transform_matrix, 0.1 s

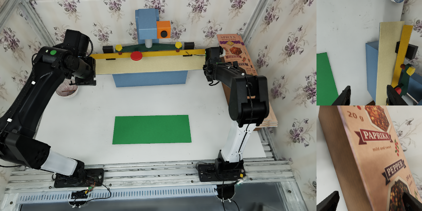R 466 -408 140, 44 -73 -53, -33 -68 66, 90. L 348 221 275, 51 -1 -86, 86 1 51, 50. Camera -145 -25 840, 52 -2 -86, -4 -100 0
right matrix: 0.834 -0.329 0.442 0.466 0.116 -0.679 -0.725 -0.408 0.539 0.657 -0.528 0.140; gripper: 0.090
left matrix: -0.001 0.862 0.506 0.348 1.000 0.006 -0.009 0.221 -0.011 0.506 -0.862 0.275; gripper: 0.050

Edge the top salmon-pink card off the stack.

right matrix: 0.861 -0.296 0.415 0.464 0.117 -0.678 -0.726 -0.399 0.496 0.673 -0.549 0.125
left matrix: -0.001 0.862 0.507 0.348 1.000 0.007 -0.009 0.221 -0.011 0.507 -0.862 0.276; gripper: 0.049
